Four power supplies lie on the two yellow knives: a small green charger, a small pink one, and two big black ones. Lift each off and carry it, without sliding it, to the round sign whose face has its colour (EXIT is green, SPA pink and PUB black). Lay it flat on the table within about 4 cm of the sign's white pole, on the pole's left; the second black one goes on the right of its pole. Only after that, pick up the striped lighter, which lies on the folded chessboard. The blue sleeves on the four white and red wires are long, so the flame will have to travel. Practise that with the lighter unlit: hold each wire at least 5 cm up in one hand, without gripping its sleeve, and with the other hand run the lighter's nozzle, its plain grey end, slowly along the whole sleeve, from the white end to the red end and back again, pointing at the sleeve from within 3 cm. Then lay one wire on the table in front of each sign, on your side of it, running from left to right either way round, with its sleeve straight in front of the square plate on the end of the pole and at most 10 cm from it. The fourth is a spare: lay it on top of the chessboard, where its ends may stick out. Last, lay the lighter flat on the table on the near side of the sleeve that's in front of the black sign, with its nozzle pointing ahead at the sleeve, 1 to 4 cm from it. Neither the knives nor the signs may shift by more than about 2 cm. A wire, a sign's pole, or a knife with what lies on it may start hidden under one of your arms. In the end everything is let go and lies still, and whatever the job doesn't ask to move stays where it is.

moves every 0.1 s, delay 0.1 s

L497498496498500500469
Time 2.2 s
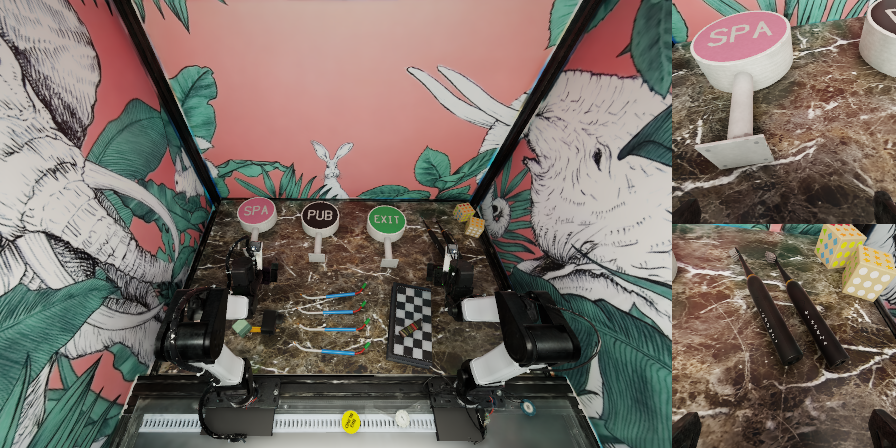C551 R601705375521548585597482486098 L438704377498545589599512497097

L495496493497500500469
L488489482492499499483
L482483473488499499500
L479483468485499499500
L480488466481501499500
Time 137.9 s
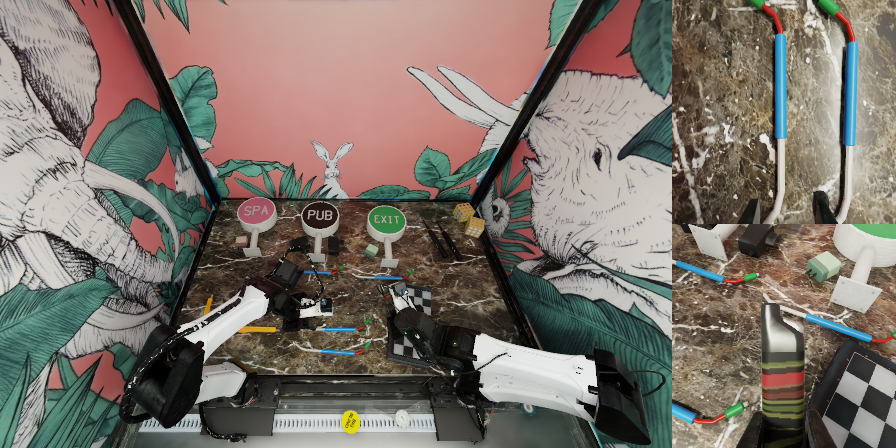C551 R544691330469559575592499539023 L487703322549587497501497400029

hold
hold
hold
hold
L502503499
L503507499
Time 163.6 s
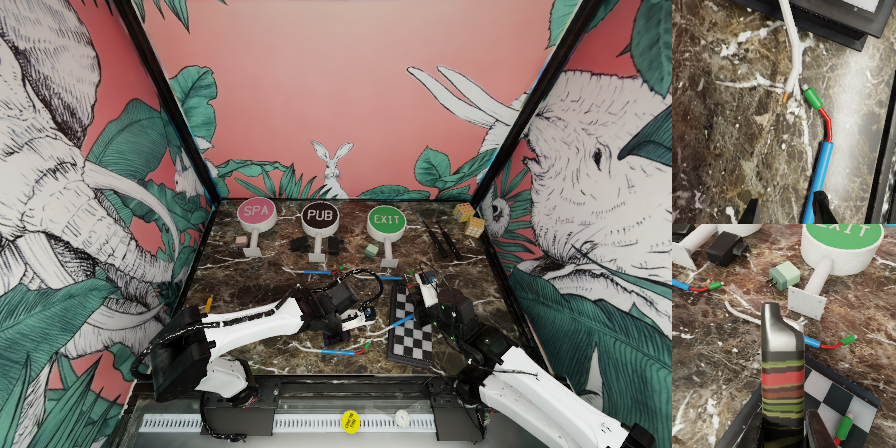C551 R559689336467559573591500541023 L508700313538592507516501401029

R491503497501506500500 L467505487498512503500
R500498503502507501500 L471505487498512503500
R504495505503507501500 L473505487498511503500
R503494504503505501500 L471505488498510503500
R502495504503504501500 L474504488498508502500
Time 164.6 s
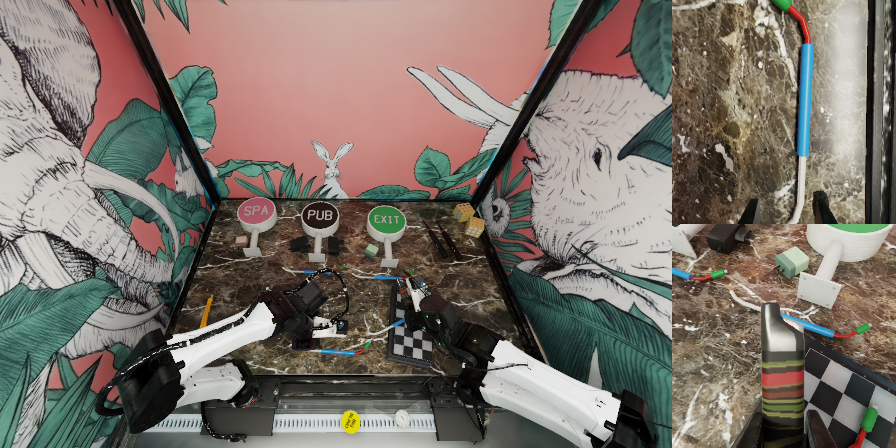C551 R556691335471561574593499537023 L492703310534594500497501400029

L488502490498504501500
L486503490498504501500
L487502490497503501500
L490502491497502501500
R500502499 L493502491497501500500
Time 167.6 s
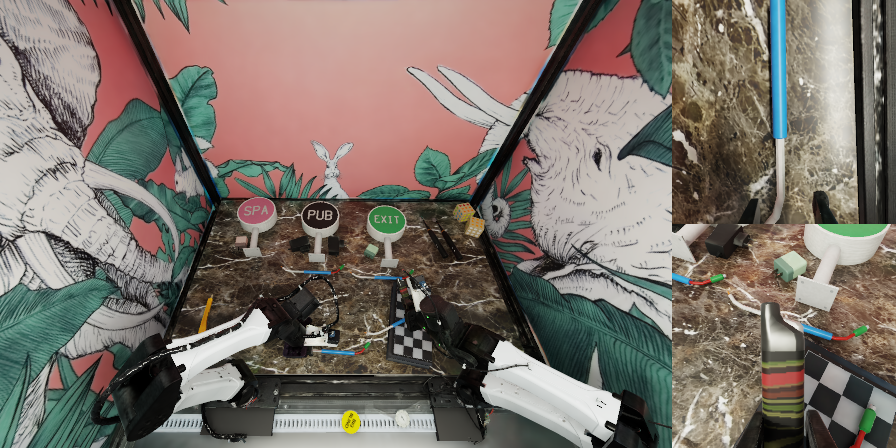C551 R556690335471559575593499537023 L485713305530595494493496400029

L510521508503499497500
L508520507503499498500
L506518505
L506511505502499498500
L505507506502499498500
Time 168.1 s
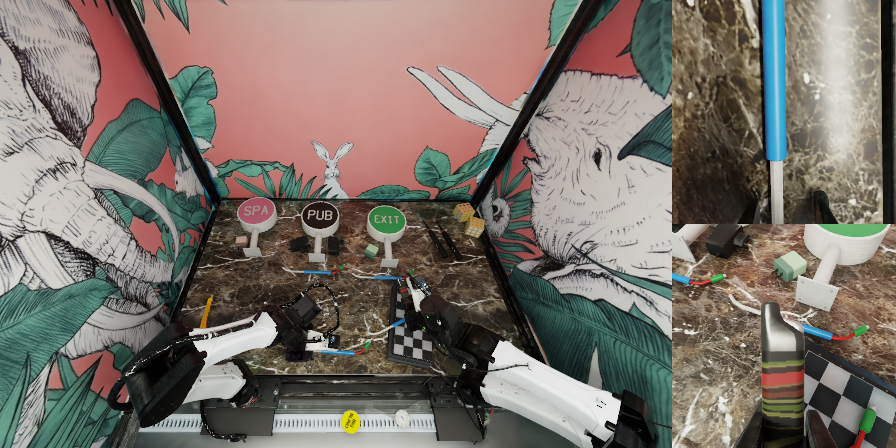C551 R556690335471559575593499537023 L486719305532595495493497400029

L504504505
L503503503
L502503502501499500495
L500503501500499501495
L500503501500499501494
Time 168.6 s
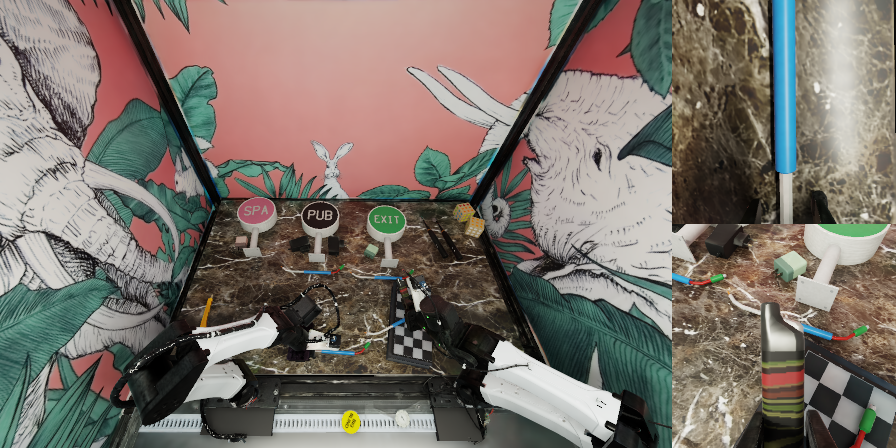C551 R556690335471559575593499537023 L488720306534594497493499400025

L500502501500499501494
L500502501500499501494
L499502500500500501494
L498502500500500501494
L498502499500500502494
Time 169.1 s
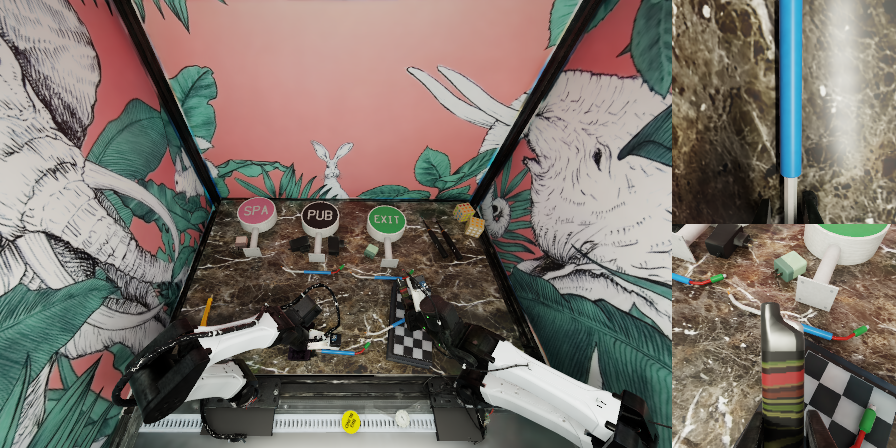C551 R556690335471559575593499537023 L488720307534594497494499400016

L497502498499500502495
L497501498499500502495
L498501497499500501495
L498501498499500501495
L498501497499500501495
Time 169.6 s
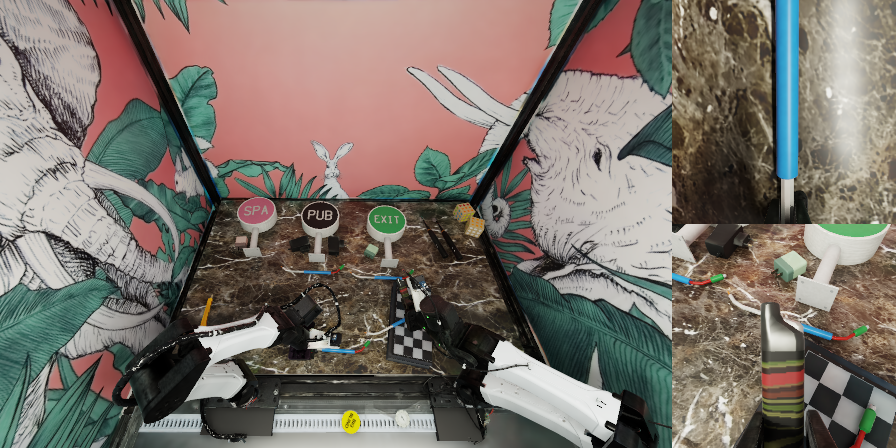C551 R556690335471559575593499537023 L488720308534594499494500400006

L498501497499500501495
L498501497499500501495
L497498497499500501507
L495495496
L484486494
L473476492
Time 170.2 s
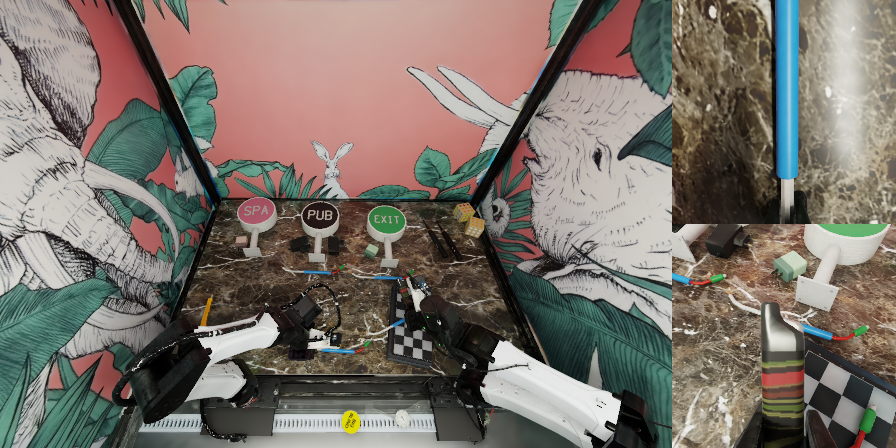C551 R556690335471559575593499537023 L488720307534594498495500400006

L476477494
L479471500
L483467505498503500500
L487462510499502498500
R499500500 L498462521498499496500
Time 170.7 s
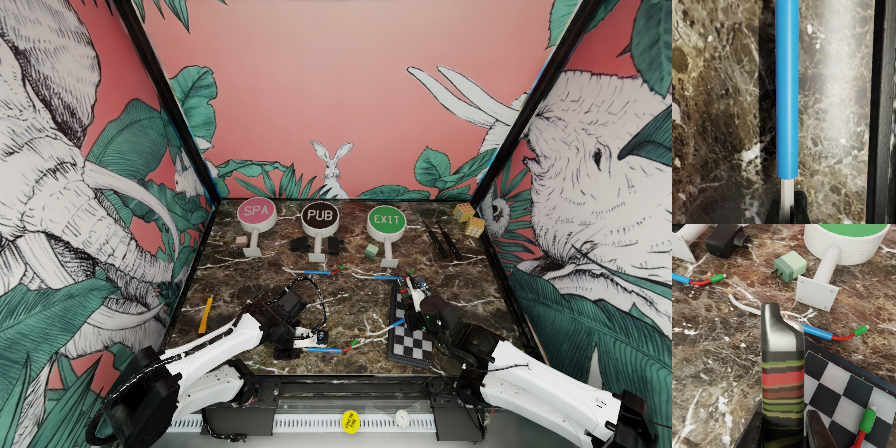C551 R556690335471559575593499537023 L477710308530595498499498400006

L504467527495496496500
R498500500 L508471530493494497500
R487502501 L511473535494492496500
R476503501500499500500 L513473536494491495500
R469501503501499501500 L514474538494489495500
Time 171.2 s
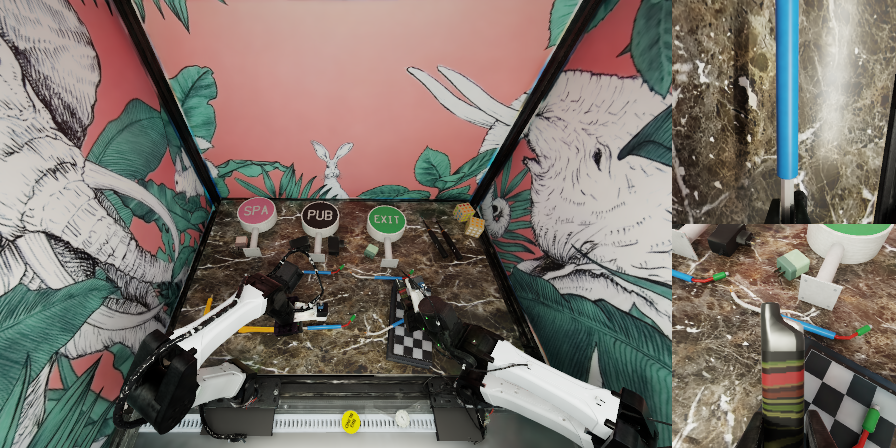C551 R553692334470561573592498539023 L479701320531595493510489401006

R464496507503500503500 L514475540493487495500
R458488511505501506500 L514475539492486495500
R453480514507502508500 L513474539492485494500
R450481514507502509500 L513474539492485494500
R451484513506502508500 L513474538491484494500
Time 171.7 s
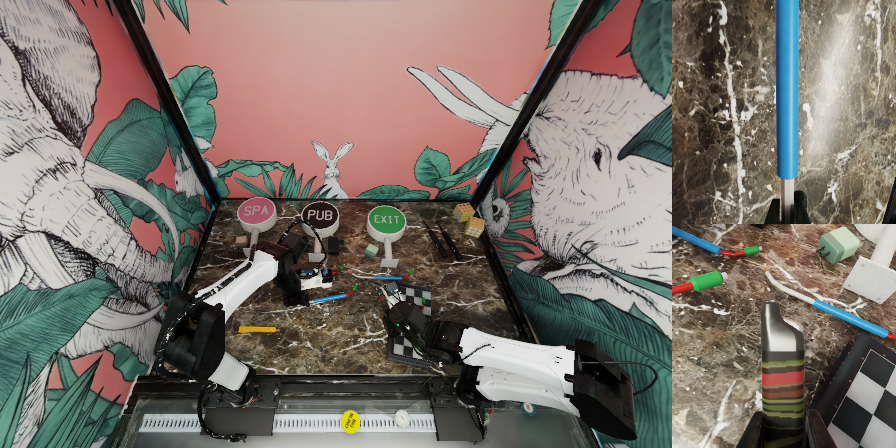C551 R539698333469565569589495545023 L483695337534593490526480406006

R452486512506502508500 L513474538491484494500
R451487511505501508500 L512476535491485493500
R450487510505501507500 L510476532491486493500
R451488510505501507500 L509478528492487493500
R451489510504501506500 L507482518494491494500
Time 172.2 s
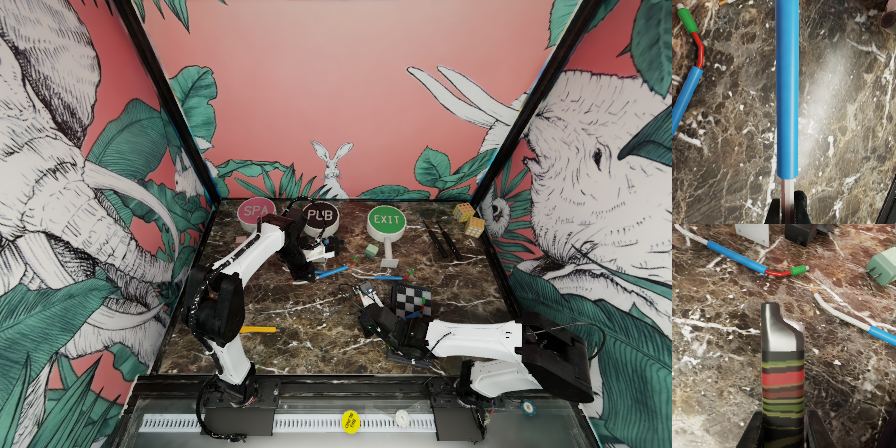C551 R523700334466564569588495548023 L486689352540591488540471413006

R455491510504501506500 L505486508496494495500
R459491510504501505500 L503489502497496496500
R468491508504501505500 L502489502499497497500
R475490511503502505500 L502490504500498496500
R480489513503502504500 L502491505501499496500
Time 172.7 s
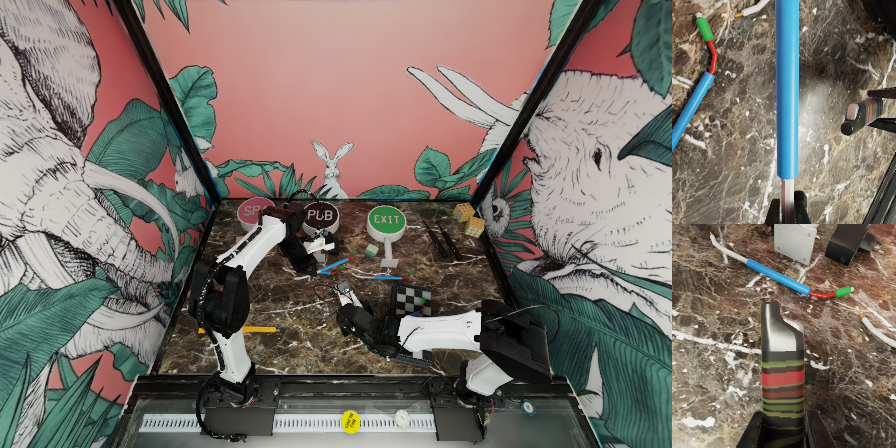C551 R509701335463563568586497550023 L487688354542590486545466418006

R481489515503502504500 L503491505501499496500
R484490514502502503500 L502491505501499496500
R487491513502501503500 L502492504501499497500
R489491514502501502500 L501495502
R490492514 L501497501
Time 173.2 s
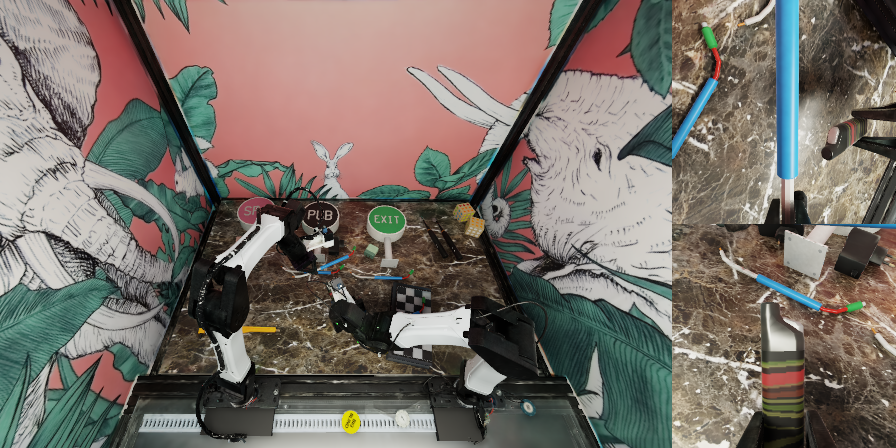C551 R504700338462561569587498550023 L487686355544589487545465418006

R489492514
R490493511
R491493509
R492494507
R492493506
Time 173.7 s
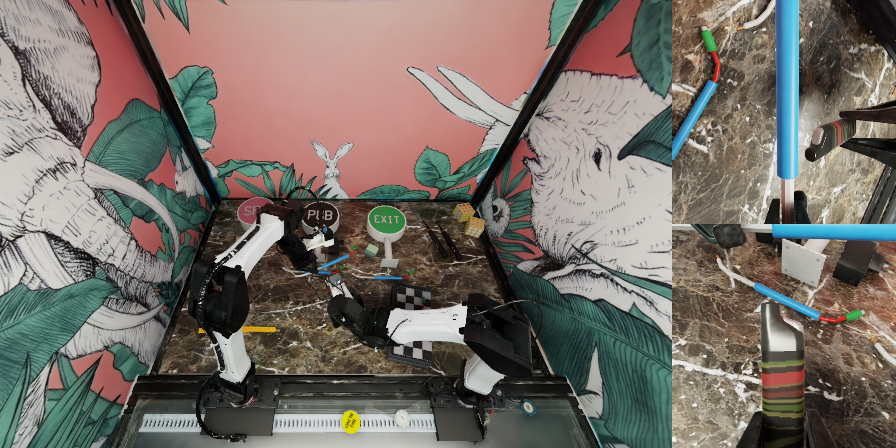C551 R503699340462561569587498549023 L488685355545588487545465418006

R493494506
R493494506
R494495505
R497497503
R498498501
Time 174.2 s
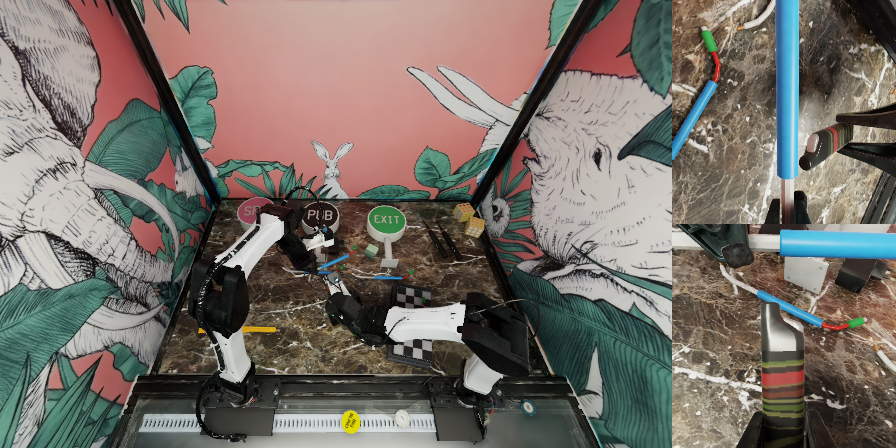C551 R501698341461560570587498549023 L488685355545588487545465418006

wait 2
R500498501
R501497501
R504497502
R507497503
R509497504
R510498503
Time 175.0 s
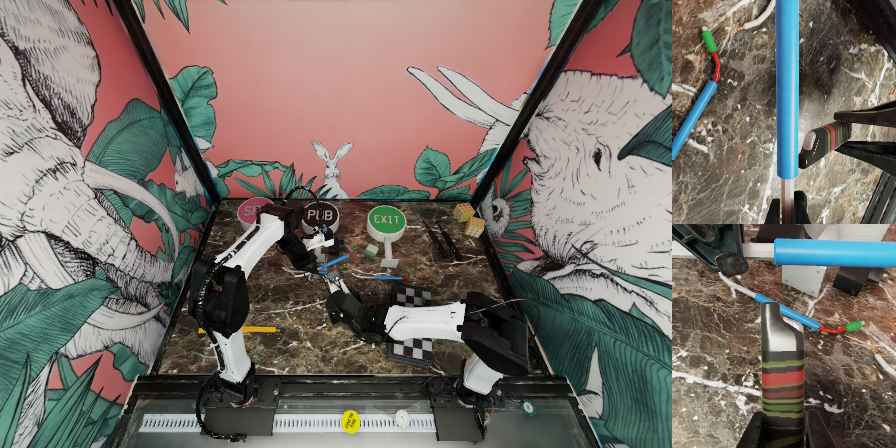C551 R501698343462560570587498549023 L488685355545588487545465418006

R512498501
R513498500
R514497500
R513496500
R513496500
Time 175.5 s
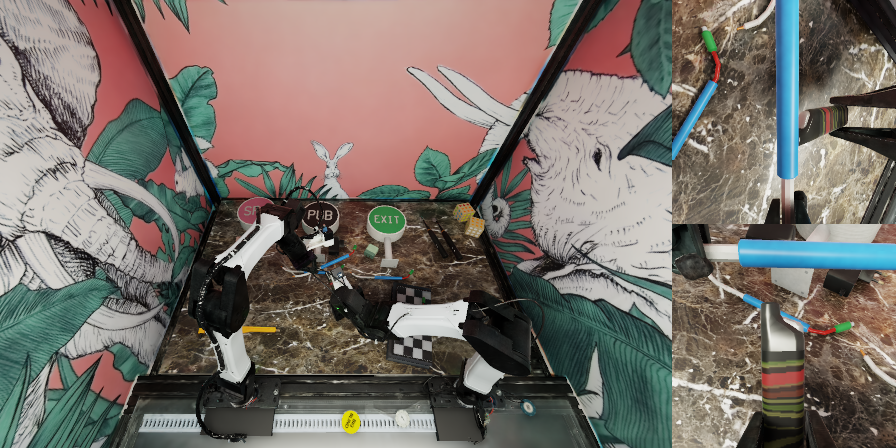C551 R504698345462560570587498549023 L488685355545588487545465418006

R513497499
R514498499
R514498500
R514498500
R513497500
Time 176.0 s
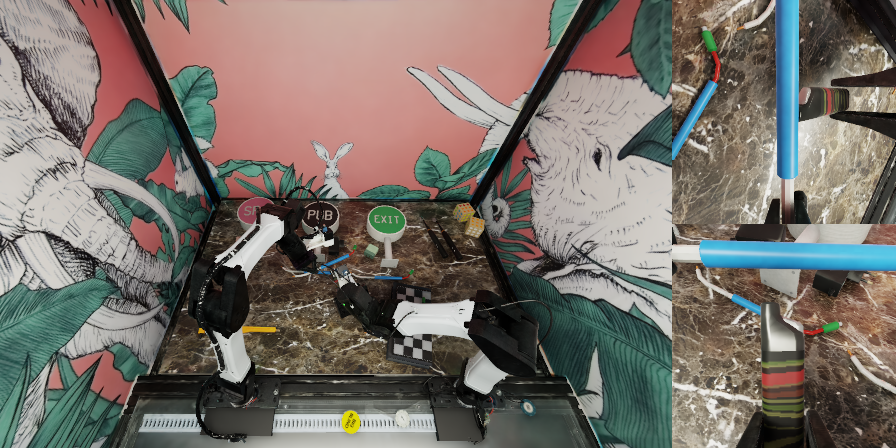C551 R508698347462560570587498549023 L488685355545588487545465418006

R512497499
R512497499
R512498499
R513498499
R513498499
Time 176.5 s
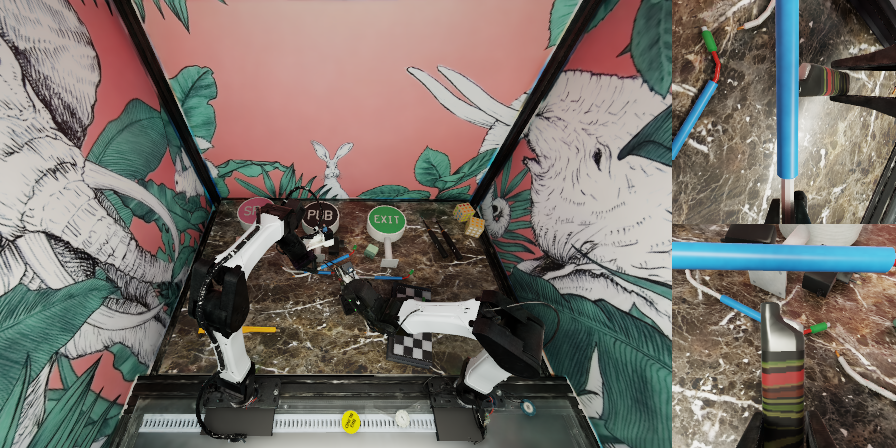C551 R511698349462560570587498548023 L488685355545588487545465418006

R513498499
R513498499
R512498499
R512498499
R512498499
